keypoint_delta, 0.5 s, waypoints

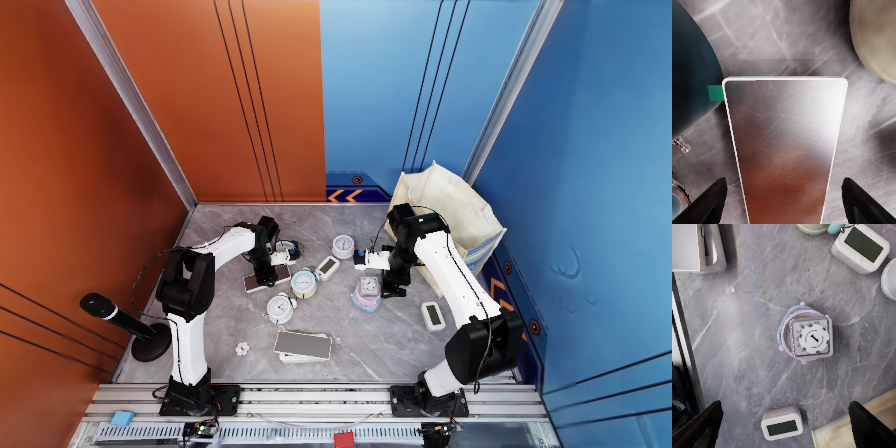R 134 690 382, -26 97 3, 11 0 99, 93. L -238 866 497, 2 100 2, 35 1 -94, 80. Camera 901, 0 76 65, 100 0 0

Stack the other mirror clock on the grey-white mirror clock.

R500500499500501497501500506 L501518498497500504499500496
